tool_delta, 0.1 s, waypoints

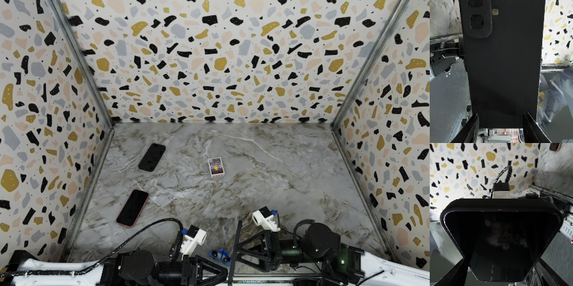R 76 632 182, -100 6 -2, 6 100 -1, 74. L 24 638 134, 100 -3 -1, -3 -100 -1, 45. Camera 889, 1 76 65, 100 -1 0

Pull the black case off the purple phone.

R500500500501500501475 L500507510497501500501
